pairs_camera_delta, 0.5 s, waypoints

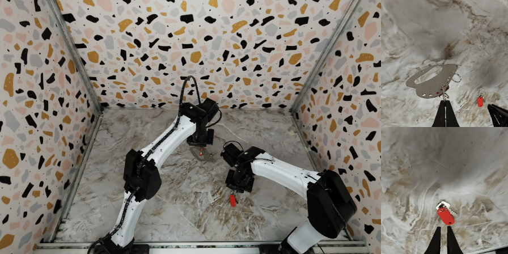R 189 261 847, -2 65 76, 92 30 -24, 9. L 53 75 862, 18 47 86, 97 6 -23, 2. Camera 875, 2 -64 -77

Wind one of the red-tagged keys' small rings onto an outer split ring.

R: position x=+0 y=+0 z=+0 rotation rx=-0.1 ry=+0.0 rz=+0.2 grip=-1 | L: position x=-8 y=+9 z=+1 rotation rx=-2.0 ry=-1.8 rz=+1.3 grip=-2
